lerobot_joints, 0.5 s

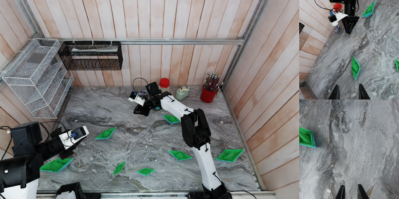R joints 30 133 112 -35 -35 -32, 449 55 104, 10 74 -67, 96 -25 -13, 19. L joints 12 40 70 -73 37 67, 175 238 322, 69 -48 -54, -72 -47 -51, 22. Camera -141 -28 901, 65 0 -76, -1 -100 -1
{"right_j1.pos": 29.5, "right_j2.pos": 133.0, "right_j3.pos": 111.8, "right_j4.pos": -34.6, "right_j5.pos": -35.3, "right_j6.pos": -32.0, "right_grip.pos": 20, "left_j1.pos": 11.6, "left_j2.pos": 40.4, "left_j3.pos": 70.2, "left_j4.pos": -72.6, "left_j5.pos": 37.0, "left_j6.pos": 66.6, "left_grip.pos": 24}

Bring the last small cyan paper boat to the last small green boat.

{"right_j1.pos": 17.8, "right_j2.pos": 135.0, "right_j3.pos": 115.1, "right_j4.pos": -38.3, "right_j5.pos": -28.6, "right_j6.pos": -36.5, "right_grip.pos": 19, "left_j1.pos": 11.6, "left_j2.pos": 40.4, "left_j3.pos": 70.2, "left_j4.pos": -72.6, "left_j5.pos": 37.0, "left_j6.pos": 66.6, "left_grip.pos": 25}
